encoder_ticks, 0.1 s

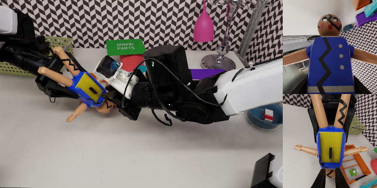R joints 56 76 33 22 -2 -25, 225 32 156, 50 79 -37, 85 -36 37, 17. L joints -8 105 73 -74 68 -48, 264 110 152, -25 -90 -36, 85 -38 36, 60. Camera -157 -24 480, 76 -5 -65, -4 -100 3
2680,2915,2426,2302,2027,1764,17,1954,3246,2876,1201,2821,1499,60

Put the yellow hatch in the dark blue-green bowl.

2680,2915,2426,2302,2027,1764,18,1953,3253,2877,1200,2818,1501,19
